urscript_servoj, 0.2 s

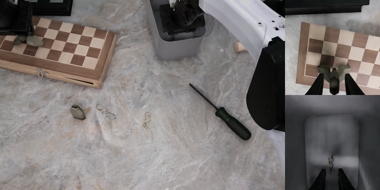R joints 21 148 134 -56 4 11, 543 -106 43, 35 6 -93, 17 -99 0, 22. L joints -4 125 107 -55 0 0, 491 267 98, 30 -3 -95, -7 -100 0, 36. Camera 56 2 630, 44 -3 -90, -2 -100 2
servoj([0.3746, 2.5794, 2.3331, -0.9791, 0.0730, 0.1922]) # right
rq_move(195) # right
servoj([-0.0722, 2.1731, 1.8653, -0.9657, 0.0021, -0.0043]) # left
rq_move(156) # left

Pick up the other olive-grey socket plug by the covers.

servoj([0.3793, 2.4991, 2.2692, -0.9582, 0.0856, 0.1924]) # right
rq_move(194) # right
servoj([-0.0730, 2.1531, 1.8885, -1.0091, 0.0019, -0.0050]) # left
rq_move(155) # left
